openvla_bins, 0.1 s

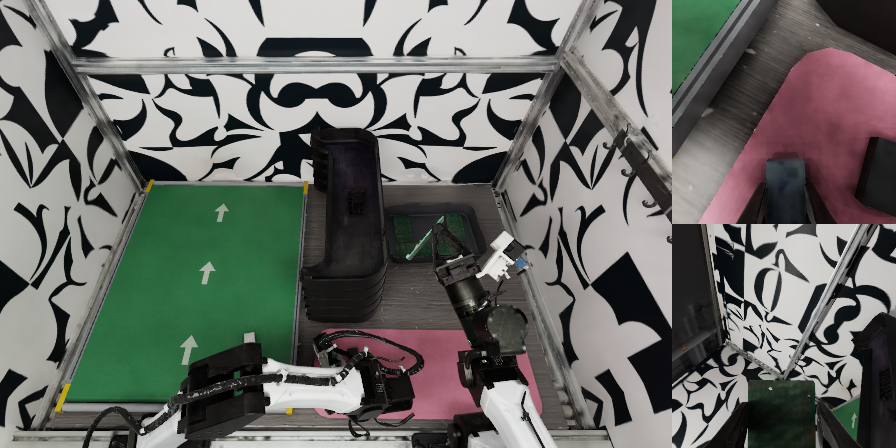R 181 16 674, -35 -91 24, 24 16 96, 46. L -8 343 860, -27 13 95, 86 -40 31, 22. Camera 911, 1 -61 -79

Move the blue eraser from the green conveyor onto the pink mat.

128 128 128 128 128 128 101 128 128 128 128 128 128 47
